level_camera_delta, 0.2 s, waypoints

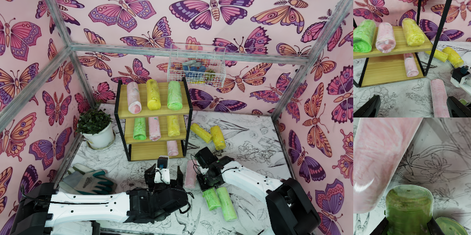R 154 833 345, -6 98 17, 94 0 33, 40. L -21 666 336, 11 31 94, 99 -4 -10, 84. Camera 882, 2 75 67, 100 -3 0

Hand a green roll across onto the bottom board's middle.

R482443512503527500484 L511532445497512506501
